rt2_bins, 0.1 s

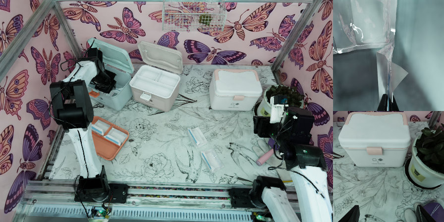R 242 -312 211, 82 0 -57, 1 -100 0, 70. L 480 330 91, 34 -18 -92, 83 -40 38, 1. Camera -161 37 842, 56 3 -83, 4 -100 -1

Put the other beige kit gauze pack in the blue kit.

0 128 128 128 128 128 128 71 128 128 128 127 129 128 255
